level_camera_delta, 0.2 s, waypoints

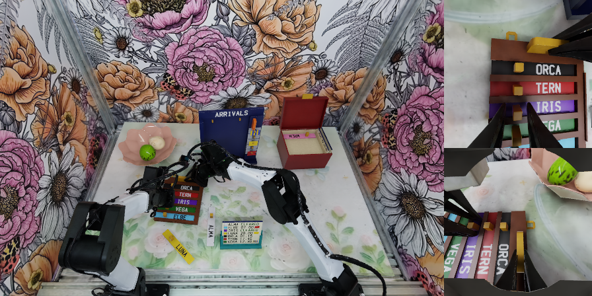R -125 853 560, -77 63 7, 9 0 100, 10. L -193 859 471, 17 87 46, 99 -14 -10, 29. Camera 887, 1 76 65, 100 -2 0

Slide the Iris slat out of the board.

R500502503499503499490 L500501499499500500501
